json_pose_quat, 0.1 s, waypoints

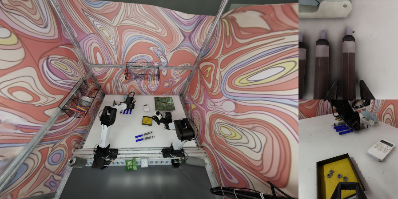R 323 -131 90, 45 83 -32, 87 -49 -3, 24. L 521 137 19, 54 -5 -84, -10 -99 0, 31. Camera -135 -55 921, 66 -3 -75, -2 -100 3
{"right": {"position": [0.323, -0.131, 0.090], "rotation": [0.306, -0.704, -0.403, -0.497], "gripper": 0.024}, "left": {"position": [0.521, 0.137, 0.019], "rotation": [0.012, 0.958, -0.049, 0.282], "gripper": 0.031}}

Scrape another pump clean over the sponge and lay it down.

{"right": {"position": [0.323, -0.131, 0.089], "rotation": [0.303, -0.706, -0.404, -0.497], "gripper": 0.000}, "left": {"position": [0.516, 0.132, 0.062], "rotation": [0.016, 0.957, -0.045, 0.287]}}
